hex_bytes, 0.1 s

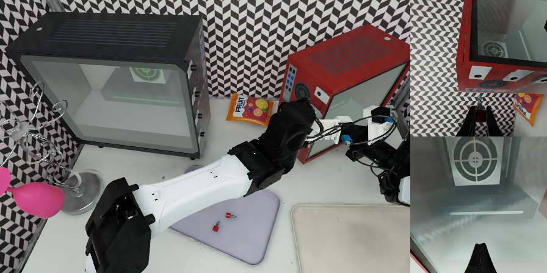R 344 573 471, -46 11 88, 89 2 46, 0. L 195 436 430, 47 15 87, 9 97 -21, 13. Camera 725, -6 78 62, 100 8 0

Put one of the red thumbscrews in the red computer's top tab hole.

800800800800800800FFF8127E480F80E8047F8FFF
